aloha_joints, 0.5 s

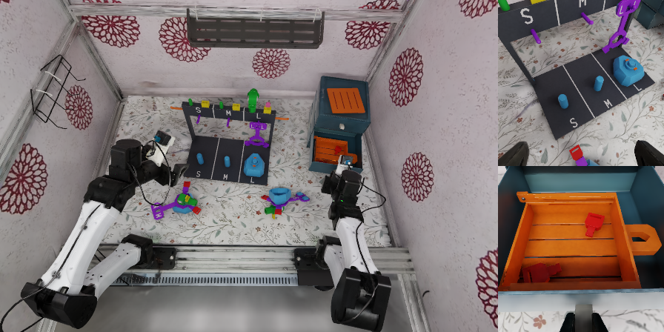R joints -11 48 16 -1 -1 0, 280 -360 119, 83 -15 -54, -18 -98 -1, 13. L joints -14 51 51 -39 17 12, 258 190 256, 67 -47 -58, -57 -82 0, 88. Camera -150 -33 972, 48 -1 -88, 0 -100 2
[-0.248, 0.882, 0.892, -0.681, 0.294, 0.207, 0.94, -0.199, 0.845, 0.278, -0.015, -0.015, 0.008, 0.14]

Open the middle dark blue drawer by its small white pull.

[-0.248, 0.882, 0.892, -0.681, 0.294, 0.207, 0.94, -0.202, 0.836, 0.272, -0.002, -0.026, -0.006, 0.39]
